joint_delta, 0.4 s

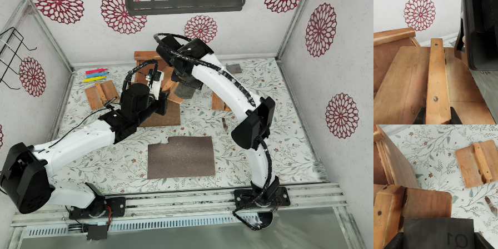R joints 41 118 133 -85 26 62, 380 -65 266, 55 -13 -83, -39 -91 -11, 64. L joints -43 79 53 4 -13 -6, 339 32 249, 81 -47 -35, -50 -87 1, 19. Camera -186 -29 861, 53 -2 -85, -6 -100 -2

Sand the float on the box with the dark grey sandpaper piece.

R501525512488514504494 L498505495462507505481
